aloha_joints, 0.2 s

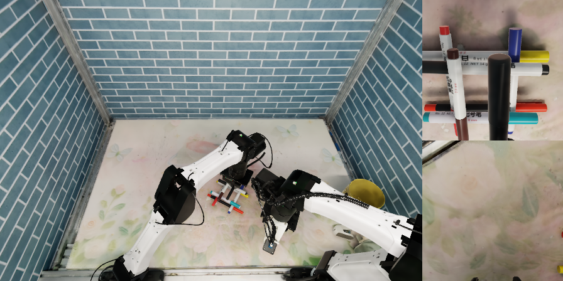R joints 47 77 61 -75 0 -105, 142 -150 138, -1 0 -100, 46 89 0, 24. L joints -48 136 129 -84 0 -19, 301 -39 104, -1 0 -100, -50 -86 1, 9. Camera -117 61 880, 63 -2 -77, -1 -100 1
[-0.845, 2.368, 2.258, -1.460, 0.005, -0.325, 0.10, 0.824, 1.336, 1.071, -1.306, 0.006, -1.839, 0.26]

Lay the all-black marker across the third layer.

[-0.850, 2.355, 2.189, -1.362, 0.004, -0.329, 0.02, 0.824, 1.336, 1.071, -1.306, 0.006, -1.839, 0.26]
